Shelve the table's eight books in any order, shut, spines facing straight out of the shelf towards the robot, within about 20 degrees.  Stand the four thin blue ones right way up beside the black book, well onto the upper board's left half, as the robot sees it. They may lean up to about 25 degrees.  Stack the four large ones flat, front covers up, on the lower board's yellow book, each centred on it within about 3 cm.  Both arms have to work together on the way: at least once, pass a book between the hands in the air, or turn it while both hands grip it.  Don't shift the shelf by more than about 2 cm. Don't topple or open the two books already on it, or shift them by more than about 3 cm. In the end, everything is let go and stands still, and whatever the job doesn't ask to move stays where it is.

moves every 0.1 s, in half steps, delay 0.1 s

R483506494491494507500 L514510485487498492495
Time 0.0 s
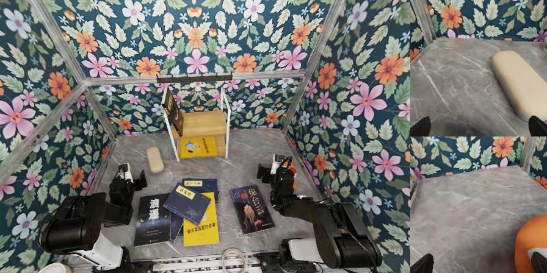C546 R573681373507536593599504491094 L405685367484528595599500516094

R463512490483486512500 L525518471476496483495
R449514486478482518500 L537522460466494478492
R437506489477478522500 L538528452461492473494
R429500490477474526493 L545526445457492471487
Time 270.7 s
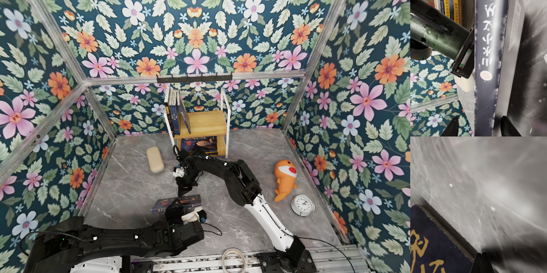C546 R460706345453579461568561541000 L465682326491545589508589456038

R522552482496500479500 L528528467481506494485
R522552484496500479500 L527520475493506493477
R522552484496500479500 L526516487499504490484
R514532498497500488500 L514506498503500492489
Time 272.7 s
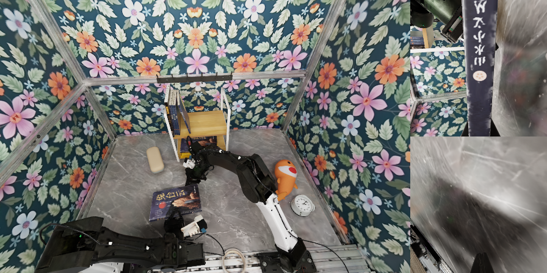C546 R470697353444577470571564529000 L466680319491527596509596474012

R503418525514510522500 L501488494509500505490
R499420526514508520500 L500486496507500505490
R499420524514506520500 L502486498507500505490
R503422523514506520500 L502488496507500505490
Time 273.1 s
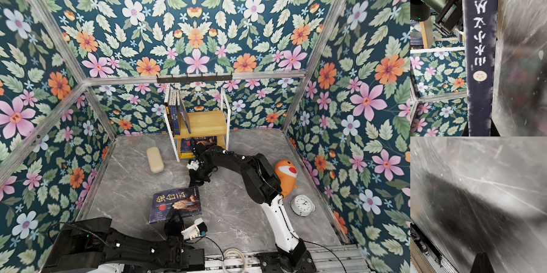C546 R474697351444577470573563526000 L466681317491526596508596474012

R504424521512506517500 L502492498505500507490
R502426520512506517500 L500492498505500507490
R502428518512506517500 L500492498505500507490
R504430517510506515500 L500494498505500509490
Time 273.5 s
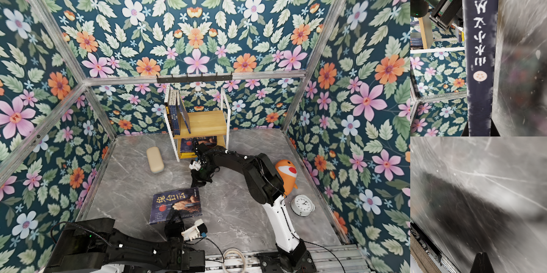C546 R476697350444577470574563524000 L466682316492526596507596474012

R502430518510506515500 L498494500503500508490
R498428522512506517500 L496492502503500508490
R496428522512506517500 L496490502503500508490
R494428521512504517500 L496490502503500508490
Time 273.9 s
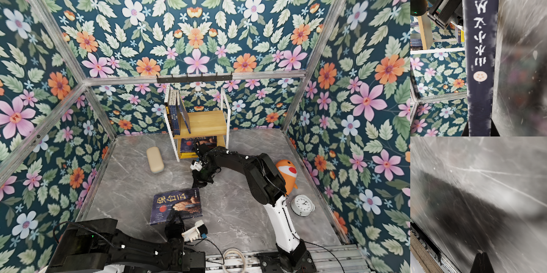C546 R478697350444577470575563523000 L466682316492526596507596474011

R492428521512504517500 L496490502503500508490
R492430521512504517500 L496490502503500508490
R492430521512504517500 L496490502503500506490
R490434519512502515500 L498490502503500506490
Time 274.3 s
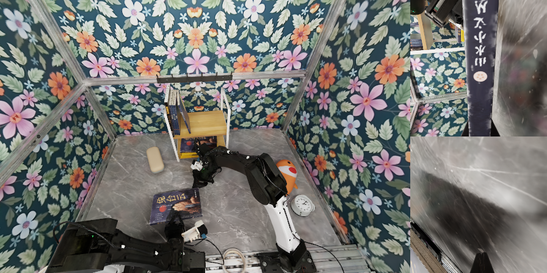C546 R478695350444577471574563523000 L466682316492526596505596474011

R488448519511502513500 L502492500
R490470517509502509500 L506492501
R492488517505502507500 L506494501
R492494515506502505500 L506496501
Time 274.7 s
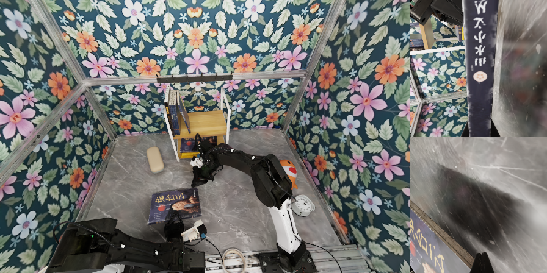C546 R478689350440575473572566524000 L465681316491526596502597474011

R492494513506500505500 L504498500
R493496509
R495496507
R495498506
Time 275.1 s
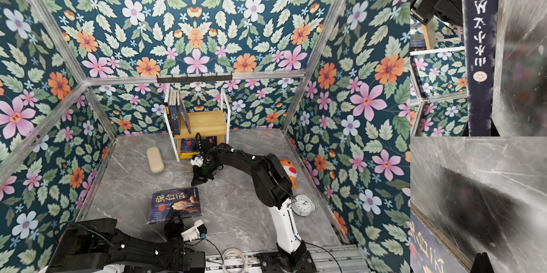C546 R477688351439575474571566524000 L465681316491525596503597475011

R498500504
hold
hold
R500504498
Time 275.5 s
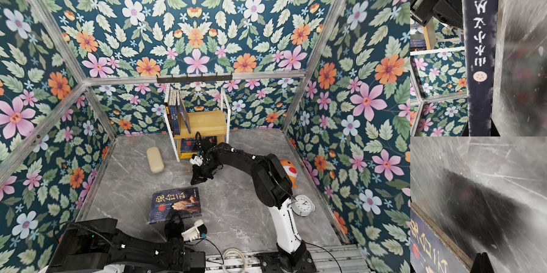C546 R477687352438575475570567525000 L465681316491525597503597476011

R500504498
R500504498
R500504498
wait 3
R530500497498510500514 L500502500
R561498495496518502509 L502502500
R575494492494524501506
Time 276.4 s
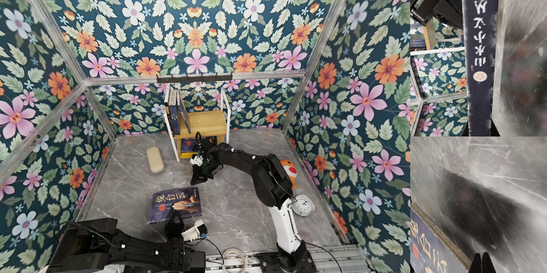C546 R478688352438574476570567524006 L466681316491525597503597476011

R581476499498528504504 L503500506500500498490
R574462502501526506506 L505500513500498496490
R567466498501524506500 L504500517
R571470496498524504508 L509496523502500498490
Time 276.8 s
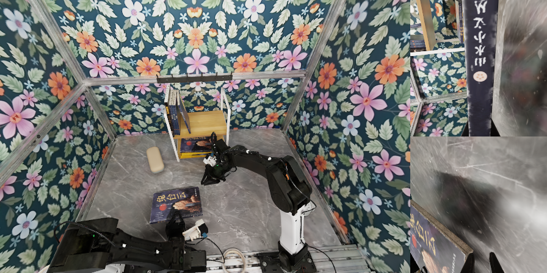C546 R492686352435574483572567514013 L466682317491525596504597475011

R575474494496526504508 L515490526
R569480492496524504505 L515488526504504498490
R574480486494524503509 L526486533502506496490
R576480483492524503508 L536488540502510496490
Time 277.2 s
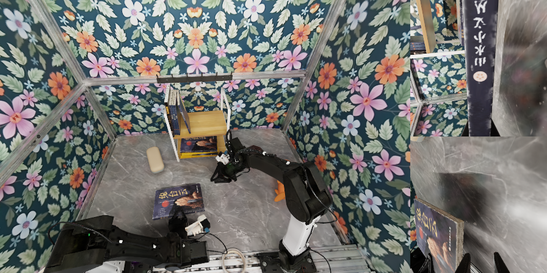C546 R504681352432572492572569505023 L468681321491524597504597476011

R571484482492522503500 L540486541501510494490
R571486478490522501508 L553474548501514488490
R570488472486522500508 L566464554502516482490
R572488470486522502505 L572458560504518478490
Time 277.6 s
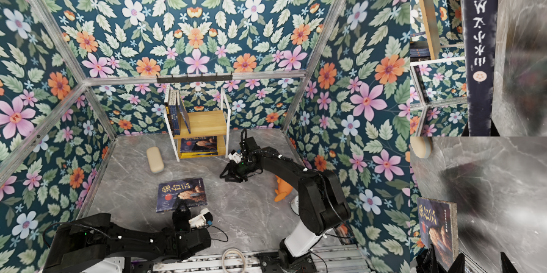C546 R515676353429571501571571497034 L472679328490522597503598479011

R575480478490522503508 L575460567506520483490
R574472484493522505508 L580462572506522485490
R566470487498518504500 L582456572508524483490
R566476483495518506508 L588452576508526481490
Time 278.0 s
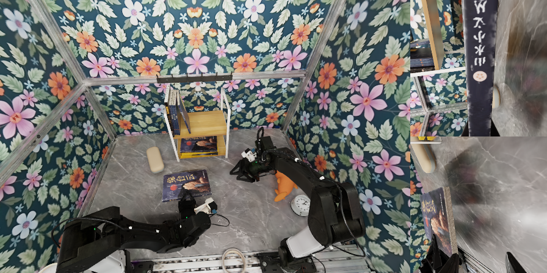C546 R526672354429569509568572488044 L476677337490520597502598480011

R569482480493518505508 L588452578508526483490
R565488479491518505500 L584458576508524487490
R564488485493520505508 L574460573507520489490
R555486490495518506508 L565464566507518491490
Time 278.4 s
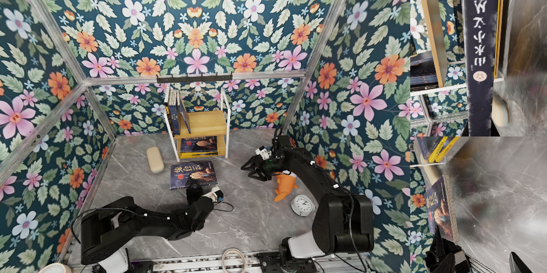C546 R539666355429567521564574481053 L483675350492519598500598481011

R551486496498518504505 L558464559507516491490
R542488499500514504500 L551464550507516489490
R527490497500510504500 L546466537508516487490
R513492495 L549466532508516485490
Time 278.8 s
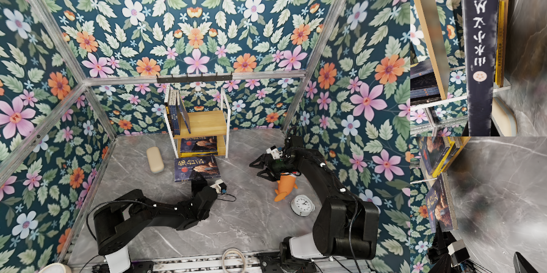C546 R548664357431566529561575475059 L487674358490519598496598481011

R501492492 L551466530510514483490
R497494492 L551466530510514481490
R497494492 L547468529510514481490
R497494492 L541464527510512479490
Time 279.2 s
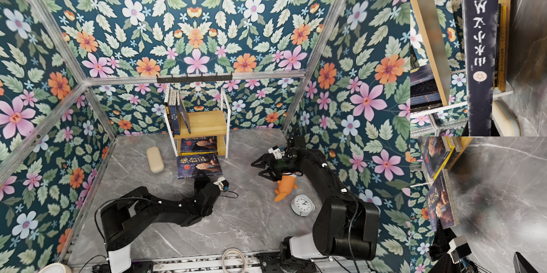C546 R550664357431566530560575474059 L489675361489518598494598481011

R497494492 L541462527510512479490
R499496492 L543460527511512477490
R499498494 L539462525510512479490
L534466520510512481490
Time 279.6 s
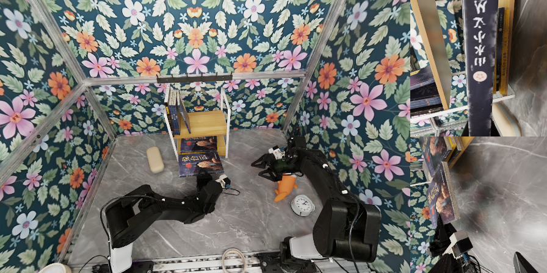C546 R549663356430565530560576474059 L491674364488518598495598482011

L531468514508512481490
L529468511508512481490
L529466511508512481490
L529466511508514481490
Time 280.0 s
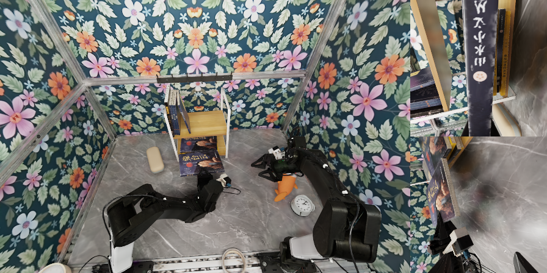C546 R549663356430565529560576474059 L492674364488517598495598482011

L527468511508512481490
L523474509508512483490
L520476504508510487490
L514482502505506491490
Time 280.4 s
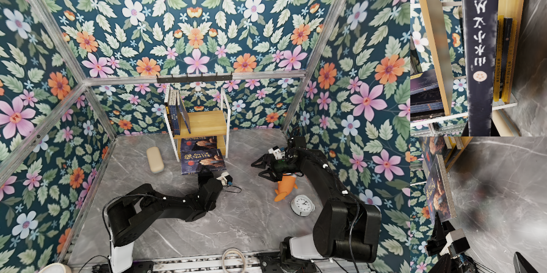C546 R549663356430565529560576474059 L494672366492516598500599484011

L506490501503504494490
L502494500
L500496500
hold
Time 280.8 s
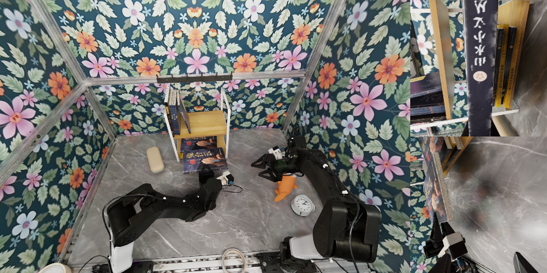C546 R549663356430565529560576474059 L496671366495515599503599485011

L496498500
L496498500
L496498500
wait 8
L500504520500502502490
L501510542502504502490
L500514570
L504516587
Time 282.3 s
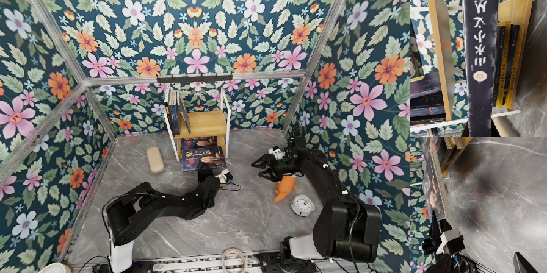C546 R549663356430565529560576474059 L494670369495514599503599486011

L515522564500508502490
L515530562498510504490
L517534566498510504490
L519532565498510504490
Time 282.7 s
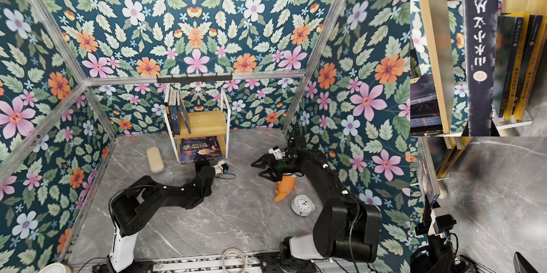C546 R549663356430565529560576474059 L491670381493514599503599486011

L512536574495508506490
L505540577493506507490
L510540570493506507490
L508544569493506507490
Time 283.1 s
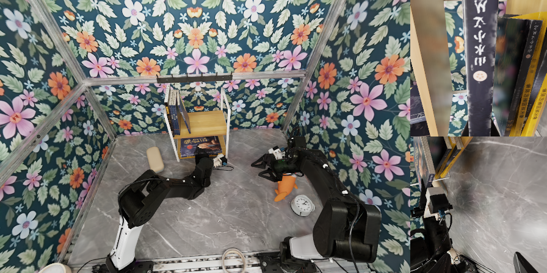C546 R549663356430565529560576474059 L490671392493513599504599487011

L508548571491506507490
L508548569493506505490
L505548561493506505490
L505546545496506504490
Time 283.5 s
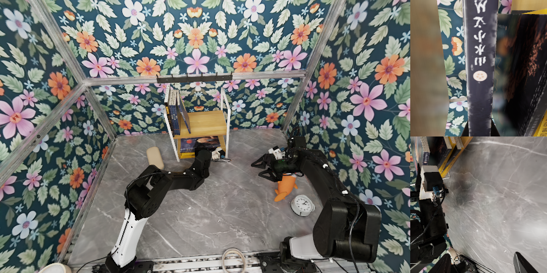C546 R549663356430565529560576474059 L489673403493514599504599487011

L512544534498506504490
L515536528500506502490
L515528526502506498490
L512532519498506500490
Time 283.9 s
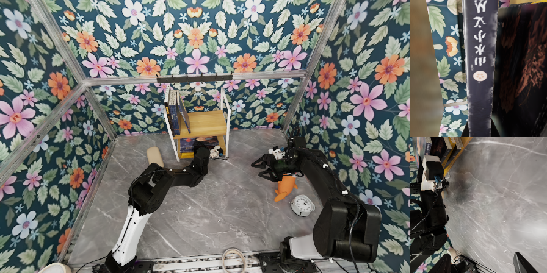C546 R549663356430565529560576473059 L488676408493514599503599486011

L511536513496506502490
L510544503484504502514
L510552497471504505500
L507558493461504506513
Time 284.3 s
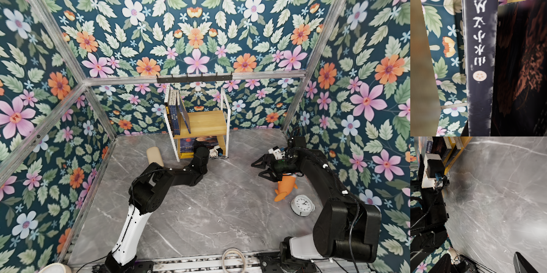C546 R549663356430565529560576473059 L487678409493516598502599484018

L506558487455504505500
L502550482447502504511
L499550476439502505511
L500536478448502500506
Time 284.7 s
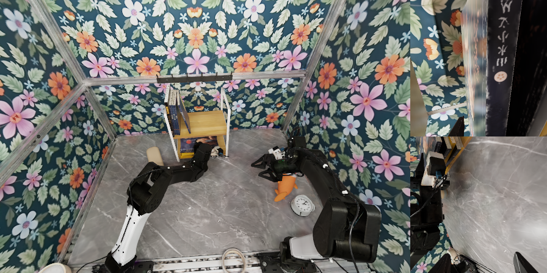C546 R549663356430565529560576473059 L488681409493529596502596471030

L504524480456500495500
L507532453468500498500
L512542427475502505500
L512548411479502510500
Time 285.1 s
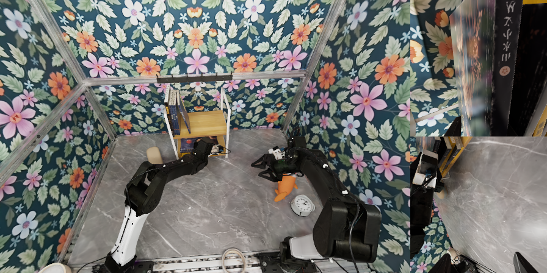C546 R549663356430565529560576473060 L488680408493545589505589455035

L514534399488502513500
L512522397494502515500
L500512409498500514500
L496476443507498505500
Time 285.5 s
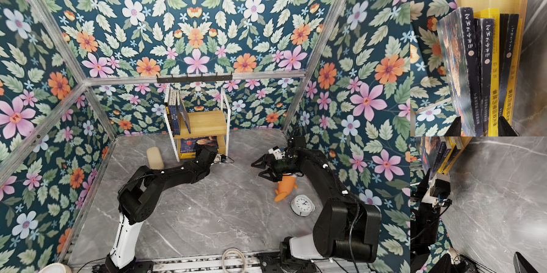C546 R549663356430565529560576473060 L491681394494547588499588453035

L495450469512496497500
L496436479515496494500
L498434482515496494500
L498470484506498499500
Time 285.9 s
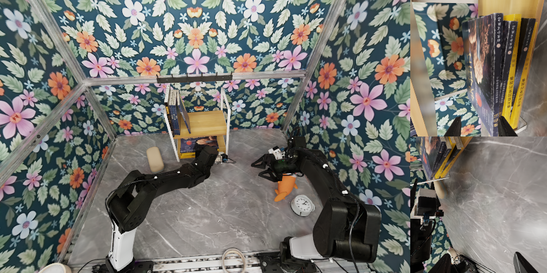C546 R549663356430565529560576473060 L491669390495539592504592461035

L500506484
L502534486493500509500
L501542488491500511500
L501544488491500511500
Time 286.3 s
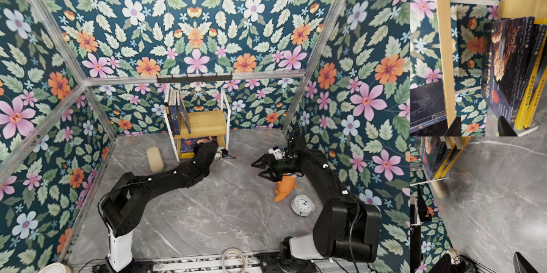C546 R549663356430565529560576473060 L491662389496534594508594467035

L501544488491502511500
L501542488491502511500
L499536492491502509500
L500526496493500507500
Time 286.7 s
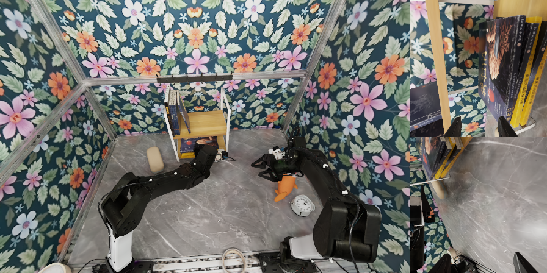C546 R549663356430565529560576473060 L491664388496535594506594465035

L498524498495500506500
L498522500495500506500
L500518500
L500512500
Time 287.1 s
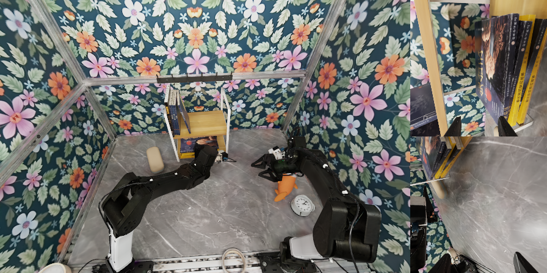C546 R549663356430565529560576473060 L491666388495536593504593464035

L500506500
hold
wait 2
L488484479504500496509
L477468455507502493509
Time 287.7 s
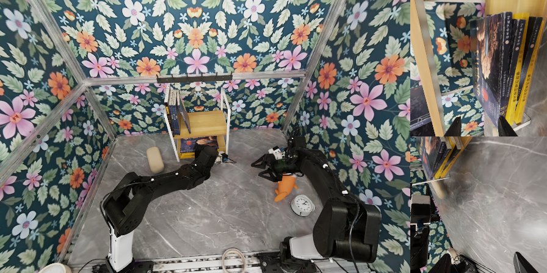C546 R549663356430565529560576473060 L491667387495538592503593462037

L470454444509504491505
L458420449514510485507
L446406462516516482507
L455422475514518483500
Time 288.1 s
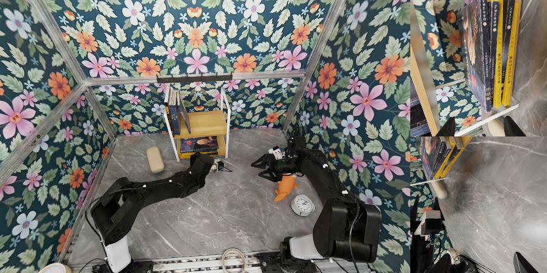C546 R549663356430565529560576473060 L486670379495540591499591460047

L452446478507522489506
L448464476503528494506
L449474468500530498500
L445464470502534496505
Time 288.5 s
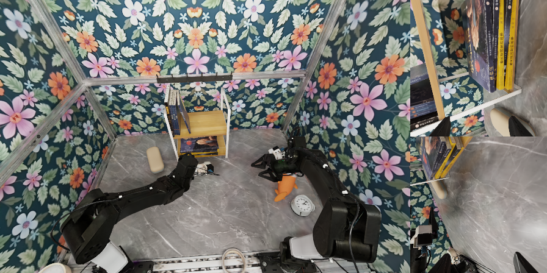C546 R549663356430565529560576473060 L474666373503541591497591459056

L447456472505538494505
L453460474505536494500
L453460472505538494505
L457466467502540496505
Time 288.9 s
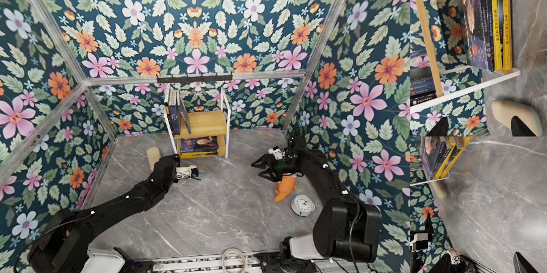C546 R549663356430565529560576473060 L462664369512542590493591459060

L456474465500538498500
L463476470502532498505
L474480477502526496505
L482484482502520496500
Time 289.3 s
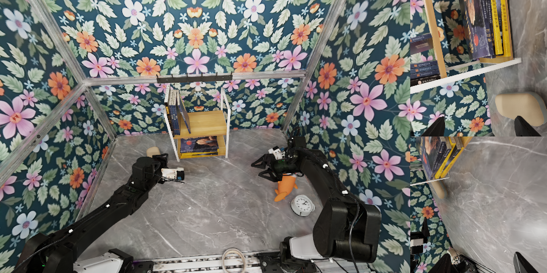C546 R549663356430565529560576473060 L450660366522542588488591460068

L486484484502514496500
L488480485504512496500
L489478487504510496500
L489478489504510496500
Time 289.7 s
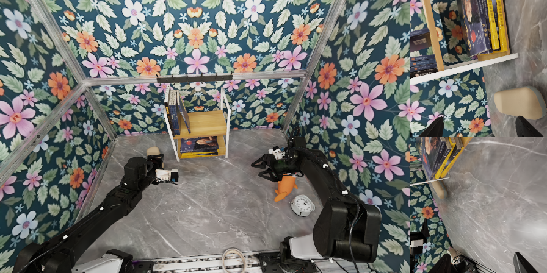C546 R549663356430565529560576473060 L446660365525543587487590459069

L491480491504508496500
L491480491504508496500
L491478489505508494500
L495478489507508495500
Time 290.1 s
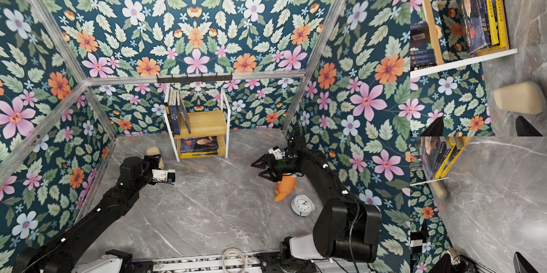C546 R549663356430565529560576473060 L443660365525543587487590459069

L503480490507508495500
L507482491504508496500
L507482493504508496500
L507480493507508495500
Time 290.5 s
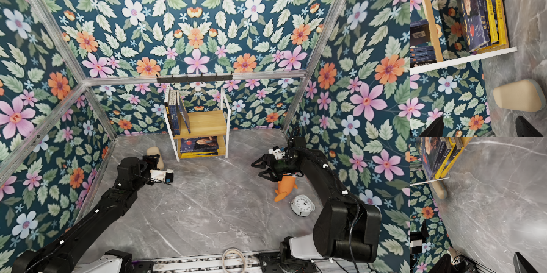C546 R549663356430565529560576473060 L442660364525543586487590459069

L507478495507506495500
L506480497506506497500
L504486498504504496500
L502492500
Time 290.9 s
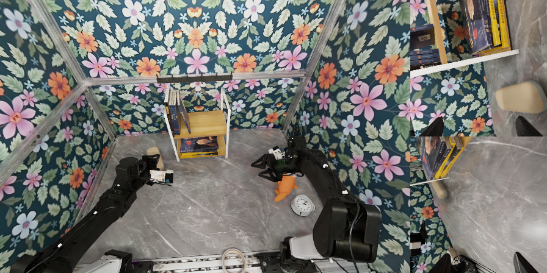C546 R549663356430565529560576473060 L443658364528542586487591461069

L500494502
L500494502
L500494502
L500494502
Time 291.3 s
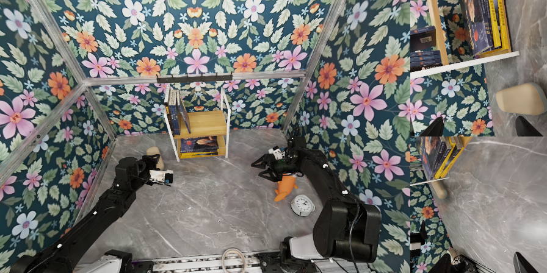C546 R549663356430565529560576473060 L443658363530541586487591461069

L500494502
L500496502
hold
hold
hold
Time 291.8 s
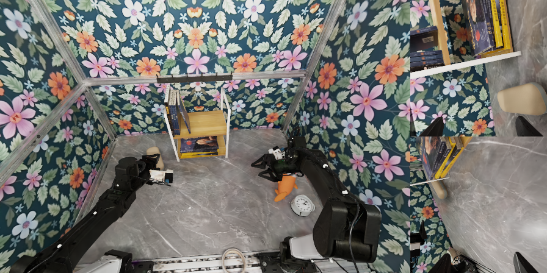C546 R549663356430565529560576473060 L443658364530540587487591462069

hold
hold
hold
hold
